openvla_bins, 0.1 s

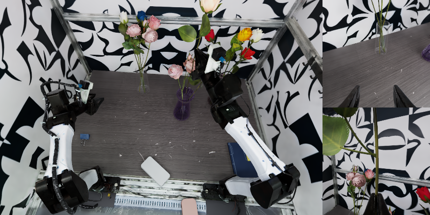R 131 -200 623, -36 -91 21, 92 -32 21, 3. L -302 -47 817, 44 -44 78, 87 41 -26, 46. Camera 928, 1 -54 -84

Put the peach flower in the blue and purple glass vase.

128 134 138 128 128 128 0 128 128 128 128 128 128 129
